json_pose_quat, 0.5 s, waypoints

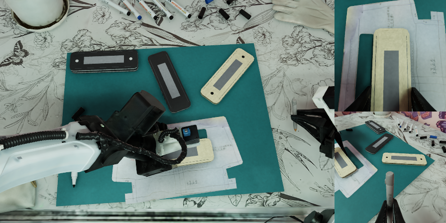R 248 -319 108, 57 68 -47, 77 -64 1, 8. L 209 -46 24, 3 -57 -82, -100 -7 1, 55. Camera 23 -24 712, 39 -3 -92, -7 -100 0
{"right": {"position": [0.248, -0.319, 0.108], "rotation": [0.215, -0.775, -0.365, -0.469], "gripper": 0.008}, "left": {"position": [0.209, -0.046, 0.024], "rotation": [0.207, 0.701, -0.648, 0.213], "gripper": 0.055}}

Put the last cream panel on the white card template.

{"right": {"gripper": 0.000}, "left": {"position": [0.210, -0.048, 0.026], "rotation": [0.208, 0.700, -0.648, 0.218], "gripper": 0.044}}
